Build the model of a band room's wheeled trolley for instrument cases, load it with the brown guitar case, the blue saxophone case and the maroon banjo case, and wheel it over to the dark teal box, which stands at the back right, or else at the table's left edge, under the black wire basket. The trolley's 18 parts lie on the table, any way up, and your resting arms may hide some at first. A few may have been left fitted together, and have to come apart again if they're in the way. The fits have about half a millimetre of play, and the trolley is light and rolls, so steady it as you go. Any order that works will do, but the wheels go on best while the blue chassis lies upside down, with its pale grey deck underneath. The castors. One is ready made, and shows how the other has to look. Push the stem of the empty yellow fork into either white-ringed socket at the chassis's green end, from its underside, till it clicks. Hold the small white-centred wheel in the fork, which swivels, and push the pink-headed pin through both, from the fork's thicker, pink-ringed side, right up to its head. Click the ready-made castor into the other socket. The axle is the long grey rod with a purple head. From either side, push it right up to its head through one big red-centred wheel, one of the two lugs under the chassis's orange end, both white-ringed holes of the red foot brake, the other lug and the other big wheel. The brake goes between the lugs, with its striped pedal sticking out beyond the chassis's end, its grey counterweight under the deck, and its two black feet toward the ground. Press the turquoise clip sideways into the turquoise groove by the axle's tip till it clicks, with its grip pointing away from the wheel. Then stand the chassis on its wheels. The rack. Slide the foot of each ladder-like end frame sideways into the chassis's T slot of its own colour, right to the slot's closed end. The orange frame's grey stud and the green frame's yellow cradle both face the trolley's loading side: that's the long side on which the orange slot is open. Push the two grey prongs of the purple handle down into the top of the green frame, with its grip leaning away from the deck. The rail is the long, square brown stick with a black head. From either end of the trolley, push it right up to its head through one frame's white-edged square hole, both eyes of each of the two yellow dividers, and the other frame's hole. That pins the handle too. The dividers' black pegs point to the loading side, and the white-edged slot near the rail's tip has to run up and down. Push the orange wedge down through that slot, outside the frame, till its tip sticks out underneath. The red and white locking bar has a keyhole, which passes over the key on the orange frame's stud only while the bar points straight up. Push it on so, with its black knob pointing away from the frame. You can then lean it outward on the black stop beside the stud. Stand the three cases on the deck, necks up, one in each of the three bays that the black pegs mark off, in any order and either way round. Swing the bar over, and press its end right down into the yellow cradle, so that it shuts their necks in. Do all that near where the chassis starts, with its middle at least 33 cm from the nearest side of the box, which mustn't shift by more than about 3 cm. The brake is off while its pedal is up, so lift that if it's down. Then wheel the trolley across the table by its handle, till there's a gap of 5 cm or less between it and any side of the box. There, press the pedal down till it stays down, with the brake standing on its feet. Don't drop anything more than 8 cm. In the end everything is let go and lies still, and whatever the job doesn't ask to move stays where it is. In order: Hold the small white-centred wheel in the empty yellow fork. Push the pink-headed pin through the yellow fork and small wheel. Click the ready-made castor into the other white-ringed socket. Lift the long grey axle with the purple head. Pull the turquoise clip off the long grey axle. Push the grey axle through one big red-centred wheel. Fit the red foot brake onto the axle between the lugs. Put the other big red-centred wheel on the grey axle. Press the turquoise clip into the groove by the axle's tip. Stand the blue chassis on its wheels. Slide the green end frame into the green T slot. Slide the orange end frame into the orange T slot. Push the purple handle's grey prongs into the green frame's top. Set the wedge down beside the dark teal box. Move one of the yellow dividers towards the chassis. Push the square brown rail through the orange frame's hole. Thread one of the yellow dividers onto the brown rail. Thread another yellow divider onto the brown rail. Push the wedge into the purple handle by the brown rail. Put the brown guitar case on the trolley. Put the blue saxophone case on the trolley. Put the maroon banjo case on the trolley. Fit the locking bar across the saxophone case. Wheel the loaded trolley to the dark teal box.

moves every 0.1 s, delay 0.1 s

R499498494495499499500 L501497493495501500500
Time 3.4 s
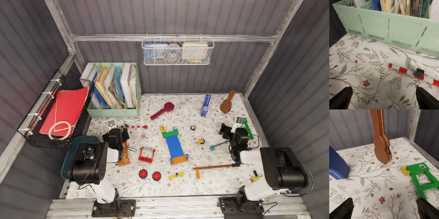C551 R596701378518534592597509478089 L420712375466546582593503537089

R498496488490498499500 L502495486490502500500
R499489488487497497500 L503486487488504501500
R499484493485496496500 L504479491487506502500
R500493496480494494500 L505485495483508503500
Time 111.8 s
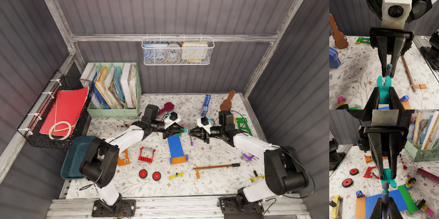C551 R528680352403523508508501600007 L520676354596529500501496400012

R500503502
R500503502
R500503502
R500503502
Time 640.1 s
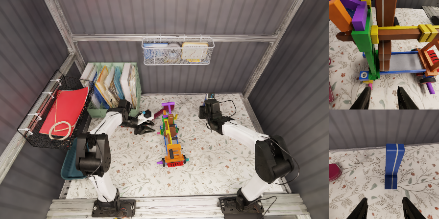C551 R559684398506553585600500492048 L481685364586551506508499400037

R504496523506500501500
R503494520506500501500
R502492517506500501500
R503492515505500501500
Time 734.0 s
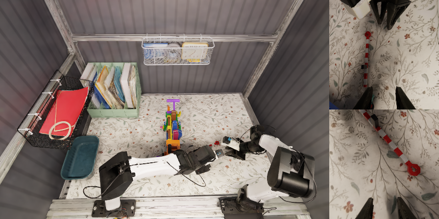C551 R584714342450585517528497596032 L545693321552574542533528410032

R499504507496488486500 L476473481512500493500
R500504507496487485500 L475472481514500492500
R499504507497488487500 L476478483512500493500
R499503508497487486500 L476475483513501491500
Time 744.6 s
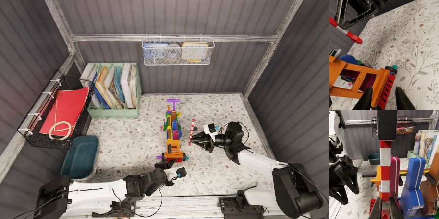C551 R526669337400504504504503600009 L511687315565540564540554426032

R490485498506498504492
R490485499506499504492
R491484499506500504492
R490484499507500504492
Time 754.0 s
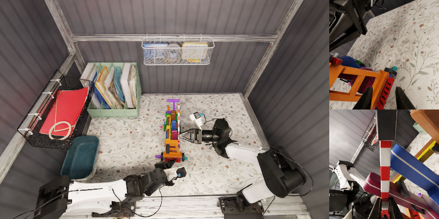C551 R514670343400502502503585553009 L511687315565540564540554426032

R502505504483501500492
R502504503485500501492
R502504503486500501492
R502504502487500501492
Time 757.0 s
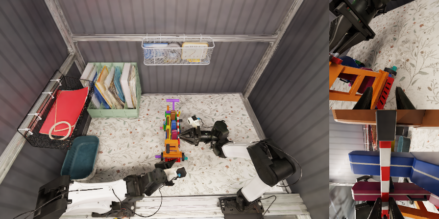C551 R514675345400499502499600502009 L511687315565540564540554426032

R501506498492501500492
R501505498494501500492
R501505499495501499492
R501505499495501499492
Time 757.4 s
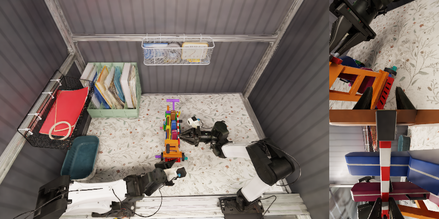C551 R514675345400499502499600500009 L511687315565540564540554426032

R501505499495501499492
R501505499496501499492
R501505499496501499492
R501505499496501499492
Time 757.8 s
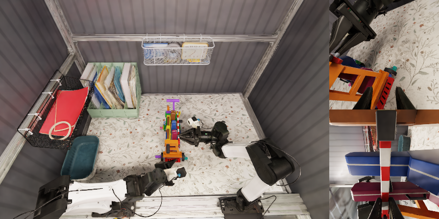C551 R514675345400498502498600500009 L511687315565540564540554426032

R501505499496501499492
R501504500496501499492
R500504500495500499492
R500504500496500499492
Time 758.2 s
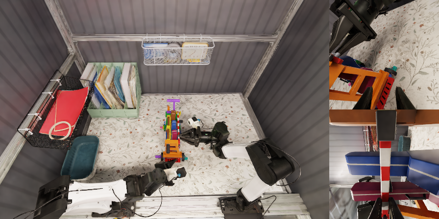C551 R514675345400498503498600500009 L511687315565540564540554426032

R500504500496500499492
R500504500496500499492
R500504499497500499492
R500504499497500499492
R500504499497500499492
R500504500497500499492
R500504500497500499492
R500504500497500499492
R500503499
R500503499497499499524 L502499498500503504500
R500503500497499499524 L503497496500505508500
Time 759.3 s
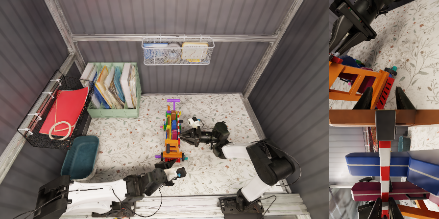C551 R514675345400499504499600496014 L511688315565541564539554426032

R500501500501500500518 L506485496500507509500
R499494500509499502500 L509470497501508507500
R499493501509499502500 L508459496501510506500
R500494501509500502500 L505458495501511507500
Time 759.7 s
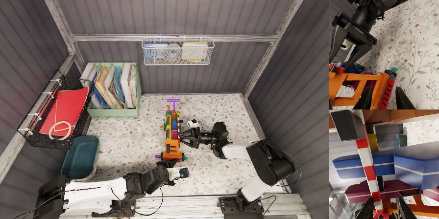C551 R514678344400501503501599487032 L514682314567544560531557424032

R500494501509500502500 L501473496500509507500
R506492498509498502500 L501475497500510508500
R513490495508497502500 L502476498500511510500
R515489495506496502500 L504472499500510508500
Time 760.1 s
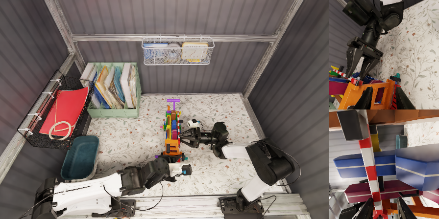C551 R515678345400501503500600492032 L515669314570546554521560422032

R521486497506498502500 L508468504500511507500
R524480499508500502500 L510473508499512508500
R525476499509501503500 L511476511498512509500
R517476498510500503500 L512478516497512508500
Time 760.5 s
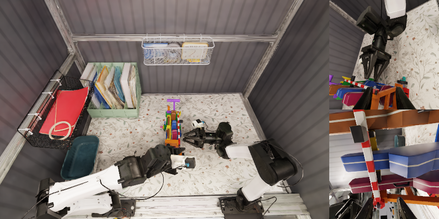C551 R522678346400501505501600490032 L518658317573547550513561422032

R507481496508498502500 L513480520497512508500
R502483495508498502500 L513483524496511508500
R501484496507498502500 L511485526496512506500
R500483496508498502500 L509486527495512505500
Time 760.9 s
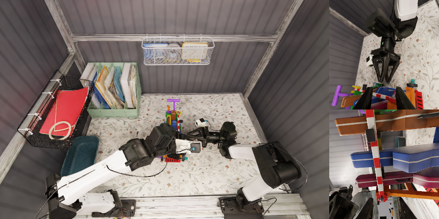C551 R525677346400501505501600491032 L523648328574552543503560420032

R500483496508498502500 L507486528495512504500
R500484497507499502500 L505486529495512503500
R500489499505500502500 L503488529495512502500
R500493501504500501500 L500490530495512502500
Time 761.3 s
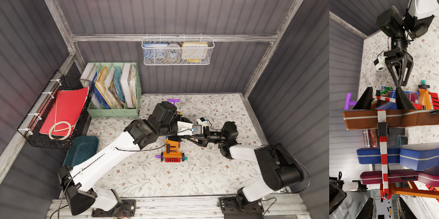C551 R525674344400500504499600496032 L524643340575554537498559419032

R500496502 L497492530495512501500
R500498502 L494493529495512500500
R500498502 L491495529494512499500
R500498502 L489495528495511497500
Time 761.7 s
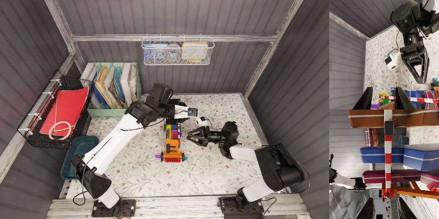C551 R525673344400499504499600498032 L522637356578554531492558419032

L487496527495510496500
L485497526495510496500
L491498516496509497500
L490500517498508496500
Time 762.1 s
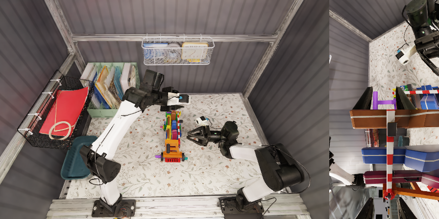C551 R525673345400499504499600498032 L516633369582550528491558419032

L488503519499507496500
L485500528501506494500
L486501526501504495500
L486508526502503495500
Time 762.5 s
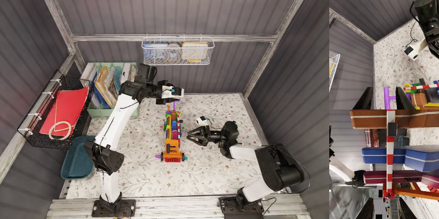C551 R525673345400499504499600499032 L511633378584546527492561421032

L487512525504504495500
L487513529506503495500
L485526530505502496500
L485537529503502497500
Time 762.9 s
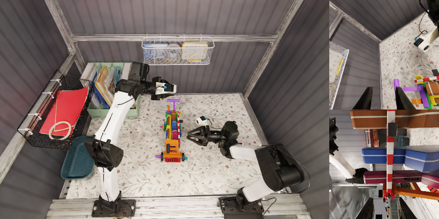C551 R525673345400499504499600499032 L505635386586541530495567426032

L489536522502502497500
L489532517505503497500
L489529513506503496500
L490525509505503497500
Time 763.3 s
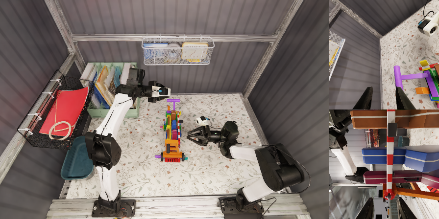C551 R525673345400499504499600499032 L501647391586540531495567426032

L490516504504502497500
L492506500504502497500
L493506496502502497500
L494504495
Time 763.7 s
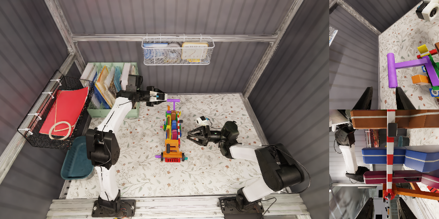C551 R525673345400499504499600499032 L498658394586540531496567426032

L494500494501501498500
L495497494
L495497494
L495498494
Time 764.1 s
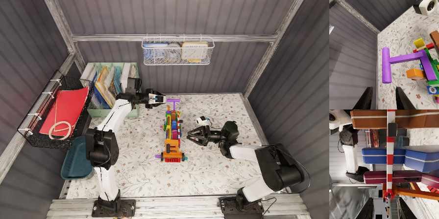C551 R525673345400499504499600499032 L496660394586540532496568427032

L495500494499501498500
L496500494
L497497494
L498494494
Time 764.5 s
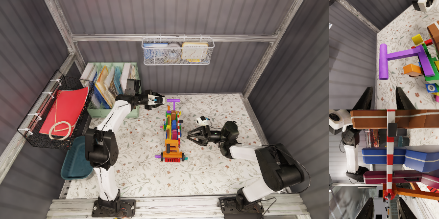C551 R525673345400499504499600499032 L495662394586540532496567426032

L498493494
L498493494
L499494494
L500496496
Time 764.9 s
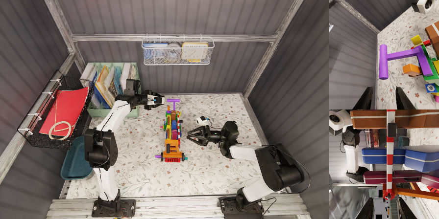C551 R525673345400499504499600499032 L495661393587538532497568427032

L500499497
L500502499
L500503499
L500503500
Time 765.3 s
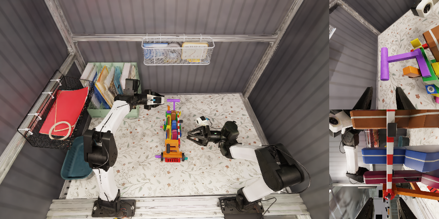C551 R525673345400499504499600499032 L495660392587538531497568427032

L500503500
L500502500
L500502500
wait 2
L504502505500498500500
L509503510501496499500
L514505511501497499500
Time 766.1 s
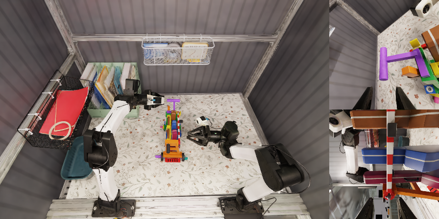C551 R525673345400499504499600499032 L495660392587538531497567426032

L516508512501497500500
L517509510
L513511511
L511514511
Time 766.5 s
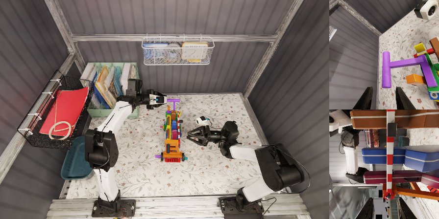C551 R525673345400499504499600499032 L499659393587536532498568427032

L510516512
L511517511498499501500
L512518510
L512517510
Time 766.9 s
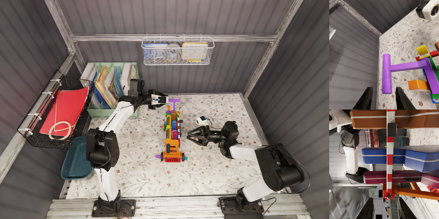C551 R525673345400499504499600499032 L501661394587537532498568426032

L510512510
L508508510
L505507510
L505507510
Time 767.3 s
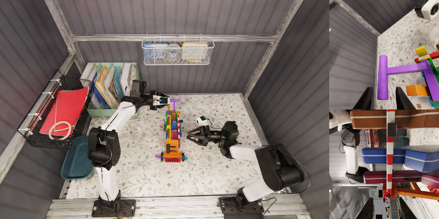C551 R525673345400499504499600499032 L502662394587537531498567426032

L505507510
L505508510
L504506508
L502501505
L501496503
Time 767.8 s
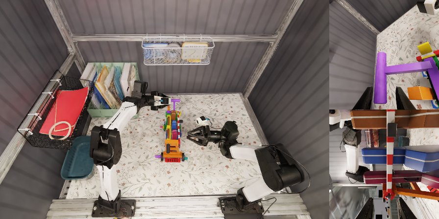C551 R525673345400499504499600499032 L503666395587539532498566425032

L500495502
L500497500
hold
hold
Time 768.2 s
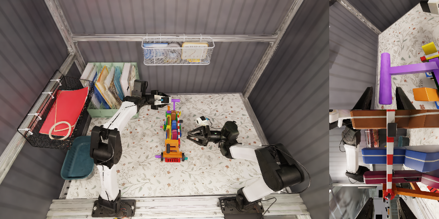C551 R525673345400499504499600499032 L504664396587538533499568426032

hold
L501501498
L502501497
L502501497
L501501498
L500501498
L499501499
L499501499
L499501498
L499501498500500500469
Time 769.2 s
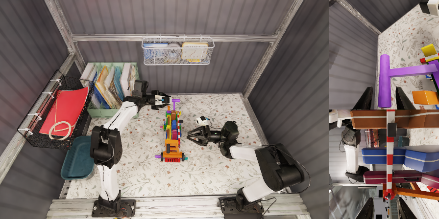C551 R525673345400499504499600499032 L504664396587538533499567426032

L499501499500500500469
L499499499500500500486
L499499498500500500486
L499500498500500500486
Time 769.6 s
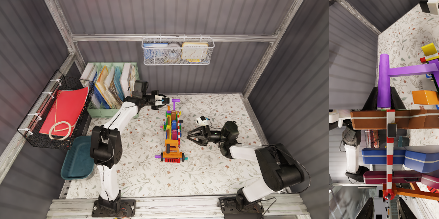C551 R525673345400499504499600499032 L504665396587537533499568426015

hold
hold
hold
hold
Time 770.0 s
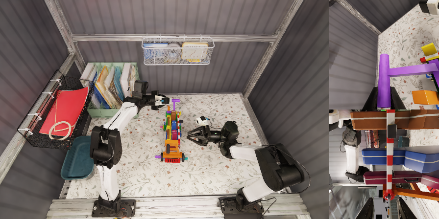C551 R525673345400499504499600499032 L504665396587537533499568426015

L497499501500499500490
L495498503500497500490
L491498504500495500490
L488498504500493500490
L483498505500491500490
L480498507501489500490
